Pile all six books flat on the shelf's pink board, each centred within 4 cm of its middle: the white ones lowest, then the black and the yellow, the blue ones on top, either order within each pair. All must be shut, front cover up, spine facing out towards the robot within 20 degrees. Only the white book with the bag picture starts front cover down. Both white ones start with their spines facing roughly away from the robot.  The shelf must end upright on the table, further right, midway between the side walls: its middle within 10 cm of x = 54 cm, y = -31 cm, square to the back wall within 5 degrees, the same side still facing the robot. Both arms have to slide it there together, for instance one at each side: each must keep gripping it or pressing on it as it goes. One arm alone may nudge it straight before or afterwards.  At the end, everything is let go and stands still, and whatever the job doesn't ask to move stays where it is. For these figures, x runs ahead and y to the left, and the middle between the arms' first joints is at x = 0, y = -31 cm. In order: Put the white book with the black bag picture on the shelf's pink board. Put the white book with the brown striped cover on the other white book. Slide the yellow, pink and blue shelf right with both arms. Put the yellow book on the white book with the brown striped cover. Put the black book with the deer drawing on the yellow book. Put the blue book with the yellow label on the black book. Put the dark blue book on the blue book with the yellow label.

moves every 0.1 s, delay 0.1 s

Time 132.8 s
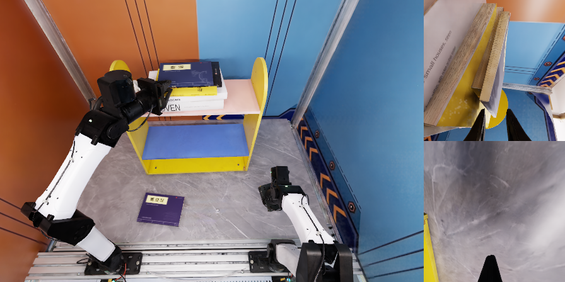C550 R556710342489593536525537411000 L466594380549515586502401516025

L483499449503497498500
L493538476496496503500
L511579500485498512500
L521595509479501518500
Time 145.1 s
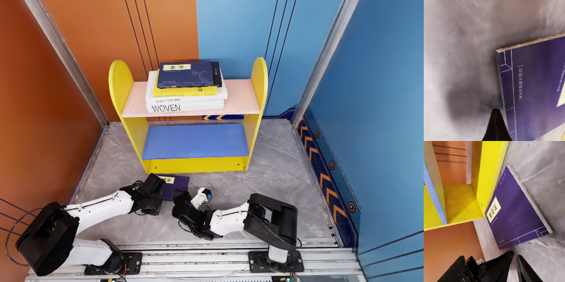C550 R463701342451543576523590463059 L440718341507593535521464591000

L512501511
L514502510
R494510503 L512503517
R488520507 L509504524502500499500
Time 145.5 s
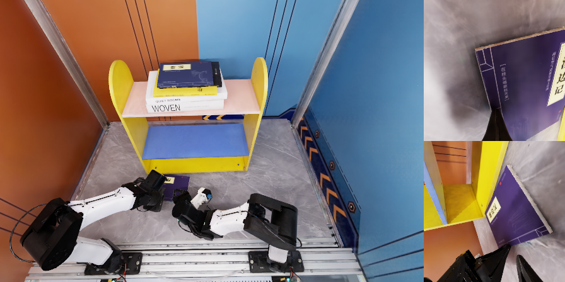C550 R463701342451544576523590463059 L443718345508593536522463590000

R485526509 L507500530
R485524510 L504497533
R489511507501499504500 L503487526
R491502505501499505500 L502482516
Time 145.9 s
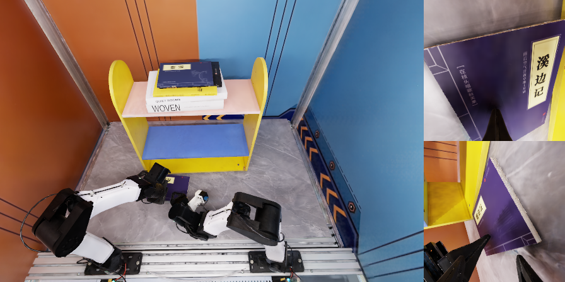C550 R460711343453547575528588462059 L445716354509592538521461590000

R495498504501500505500 L500482505
R497498504501500504500 L498491498496500501500
R498500504 L496491497497500501500
R499499504 L496491497
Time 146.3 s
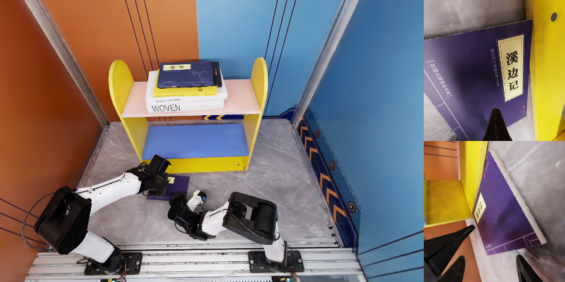C550 R458711344451545575526589463059 L446710357509592538522461589000

R499499503 L497489499
R500499503 L498488501
R500500503 L498489501
R500500503 L498490501
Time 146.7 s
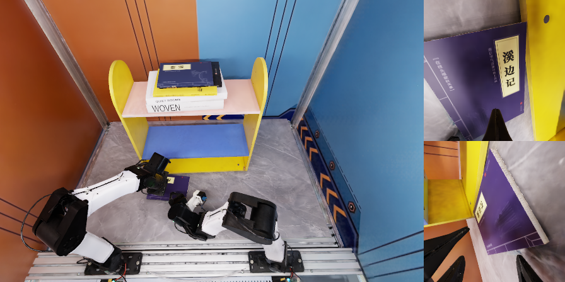C550 R457711344450544575525590464059 L446707357509592538522461590000

R501501503 L498490501
R502501502 L499491501
L499494500
L498497499
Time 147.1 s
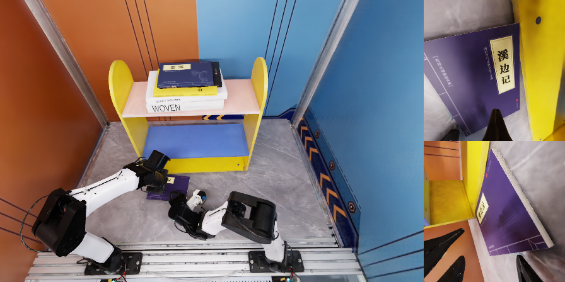C550 R457710345450543575523590464059 L446704358508592537522462590000

R501502499 L498498499
R501502499 L499498500
R501502499 L499498500
R502502499
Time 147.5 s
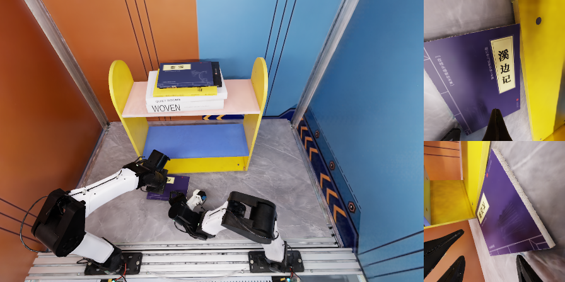C550 R457710345450543575523590464059 L446704358508593537522462590000

R502502499
R502502499
R502502499
R502502499
R502502499
R501502500
hold
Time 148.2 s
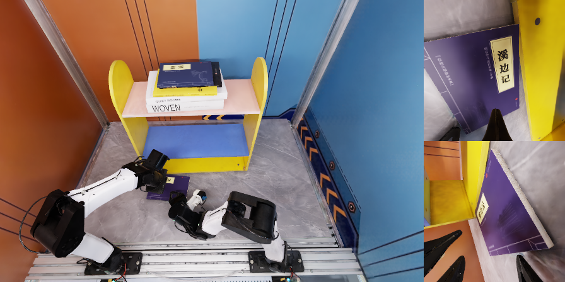C550 R457711345450543575523590464059 L445704358509592537522462590000

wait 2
R506489496 L498499486
R512477493 L497498473
R516469491 L488508456498500501500
R514459491 L480523444495499502500
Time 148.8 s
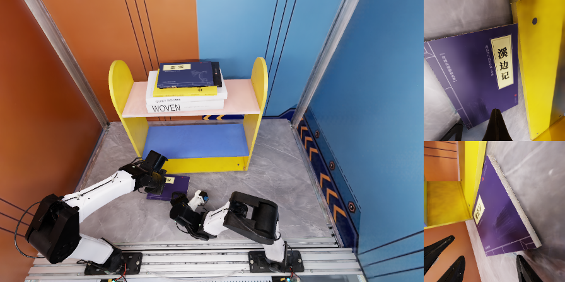C550 R459711344451545575526589463059 L445702356510592539522460589000

R509468494 L477537449493498504500
R507484496 L480542460494497504500
R505496497 L489540478496497503500
R504497498 L495537491
